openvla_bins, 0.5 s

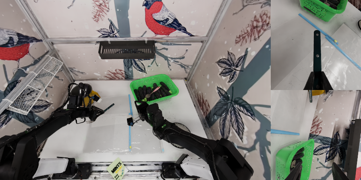R 13 98 701, -52 -40 75, -23 -78 -58, 50. L -225 148 749, 67 11 73, 66 36 -66, 14. Camera 795, -1 -64 -77

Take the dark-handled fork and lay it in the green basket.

128 128 128 128 128 128 142 174 111 128 130 165 161 19
